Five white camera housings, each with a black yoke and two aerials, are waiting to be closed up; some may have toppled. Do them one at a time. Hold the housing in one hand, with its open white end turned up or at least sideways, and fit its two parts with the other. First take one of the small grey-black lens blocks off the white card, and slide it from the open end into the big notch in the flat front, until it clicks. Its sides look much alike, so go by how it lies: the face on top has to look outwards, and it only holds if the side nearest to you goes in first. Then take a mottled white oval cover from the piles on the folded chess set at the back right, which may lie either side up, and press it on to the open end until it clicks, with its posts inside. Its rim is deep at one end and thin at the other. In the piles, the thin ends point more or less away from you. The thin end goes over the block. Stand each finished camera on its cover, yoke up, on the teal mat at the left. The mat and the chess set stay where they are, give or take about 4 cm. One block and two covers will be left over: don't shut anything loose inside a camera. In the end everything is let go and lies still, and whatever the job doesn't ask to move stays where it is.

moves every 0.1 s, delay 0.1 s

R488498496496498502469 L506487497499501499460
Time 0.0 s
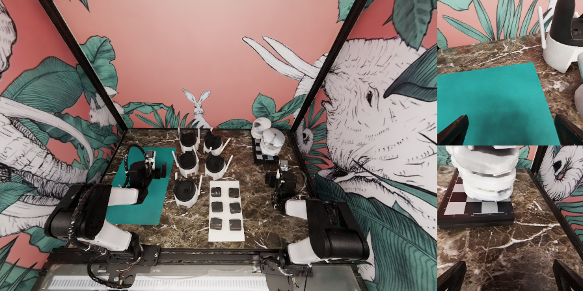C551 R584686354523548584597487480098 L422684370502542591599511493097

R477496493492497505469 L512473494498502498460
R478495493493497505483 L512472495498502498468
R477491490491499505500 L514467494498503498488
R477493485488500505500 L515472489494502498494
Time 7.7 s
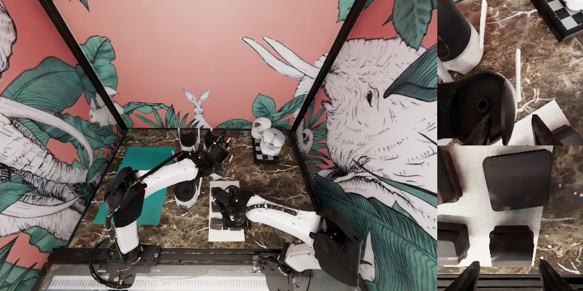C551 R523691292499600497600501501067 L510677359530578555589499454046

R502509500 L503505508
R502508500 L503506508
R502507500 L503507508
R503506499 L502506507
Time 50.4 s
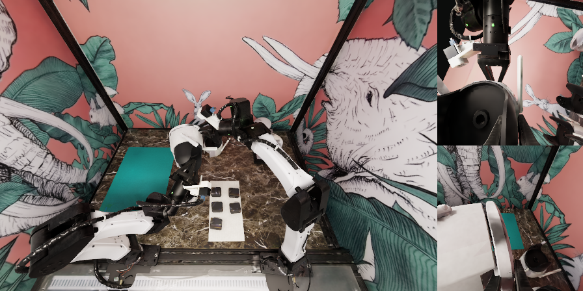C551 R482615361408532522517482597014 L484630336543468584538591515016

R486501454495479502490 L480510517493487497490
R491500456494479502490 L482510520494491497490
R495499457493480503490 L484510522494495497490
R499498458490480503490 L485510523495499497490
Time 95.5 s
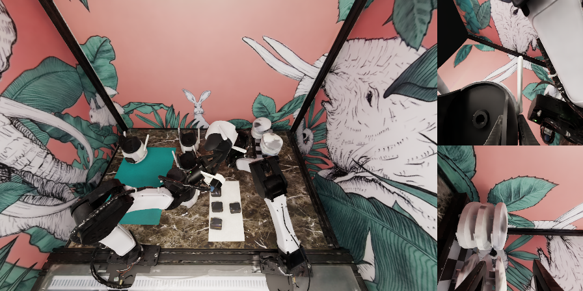C551 R549668410561503579500400503053 L511632343580471553539591491016

L493496500508496503490
L494494500506496501490
L494494501505496500490
L493493502504496499490
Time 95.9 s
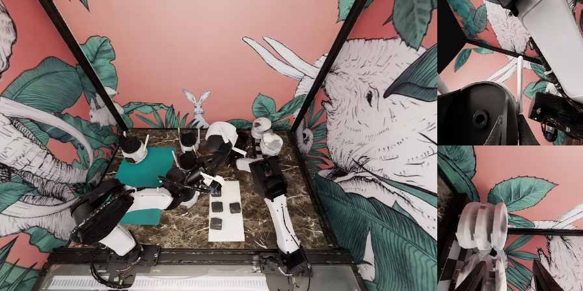C551 R549668410561503579500400503053 L510633342581472552535593495016

L493493502504497499490
L494493501503497498490
L495492501503498498490
L496491499503498498490
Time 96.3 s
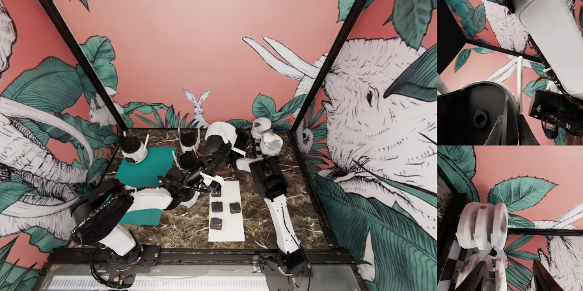C551 R549668410561503579500400503053 L510634343580473553534594497016

L497492500502499498490
L498495500
hold
L500501502
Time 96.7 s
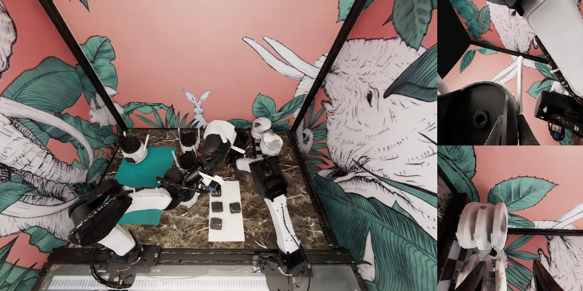C551 R549668410561503579500400503053 L509631342580470552536593500016

L500502502
L500502501
L501502501
L501502501
L501502501
L501502501
L501502501
L501502501
L501502501
L501502501
L501502500
L501502500
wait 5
R499507508501498501481
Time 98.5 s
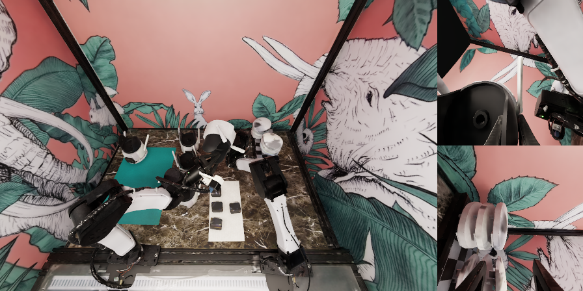C551 R549668410561503579500400503053 L509631343579470553536593499016

R499514515502496502481
R499514516503496502489
R502509519503497502500
R508499520503499502500
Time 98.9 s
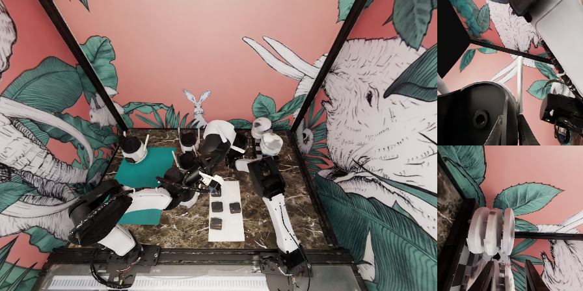C551 R547674412558504581500400505035 L509631343579470553536593499016

R512491521505500502500
R513492519503500502500
R511498515
R507502511
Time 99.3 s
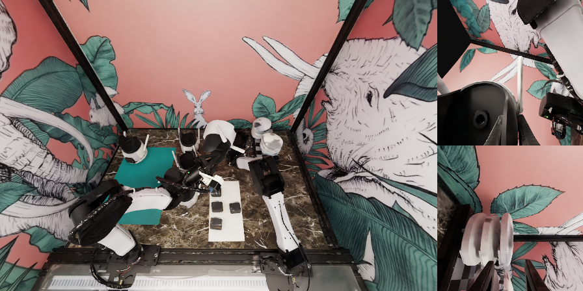C551 R549672417558502581502400501035 L509631343579470553536593499016

R506503511
R506502511
R508501512
R510500512
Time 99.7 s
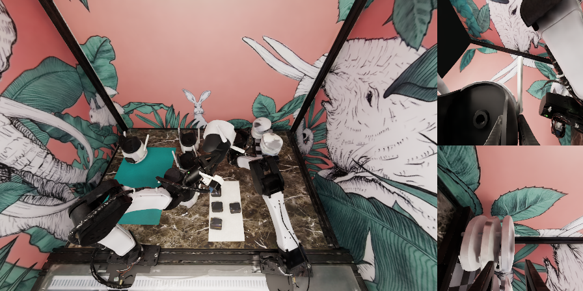C551 R550673419557502582502400502035 L509631343579470553536593499016

R509500511
R507501508
R505501506
R504501505
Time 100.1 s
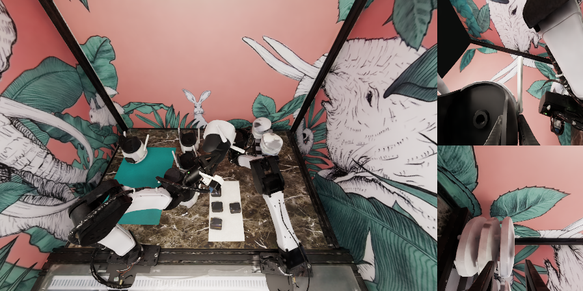C551 R552673421557502582502400502035 L509631343579470553536593499016

R504501505
R504501505
R504501504
R503500502
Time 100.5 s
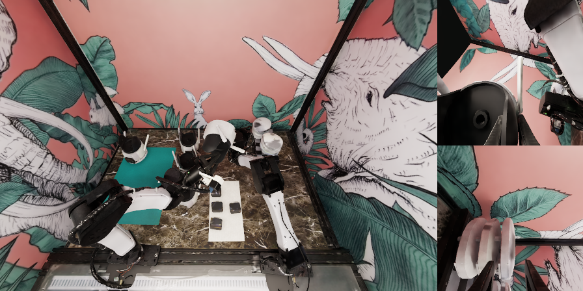C551 R552673422557502582502400502035 L509631343579470553536593499016

hold
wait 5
R507500501501501500500
R514500501501503500500
R514499501
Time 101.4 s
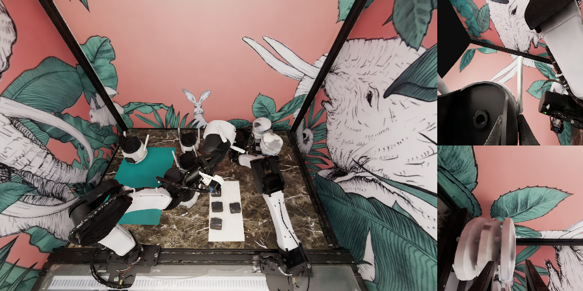C551 R553673422558503582502400502035 L509631343579470553536593499016

R517499501501503500500
R516498501501503500500
R514498501
R511498500
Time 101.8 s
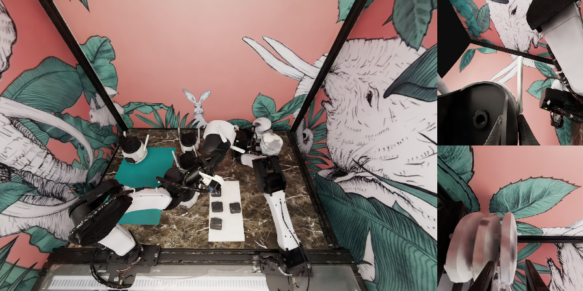C551 R558673423560503580502400502035 L509631343579470553536593499016

R509498500501502500500
R508498500
R509498500
R511498500501502500500
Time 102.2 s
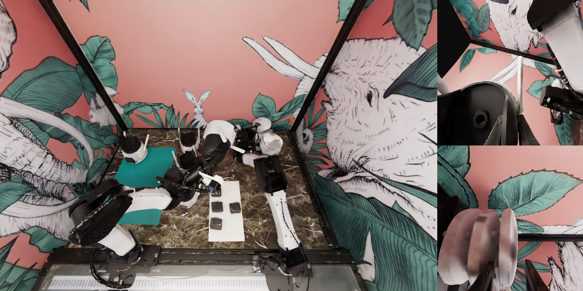C551 R561673423561503579502400502035 L509631343579470553536593499016

R511498500
R507498500
R504498499
R501498499
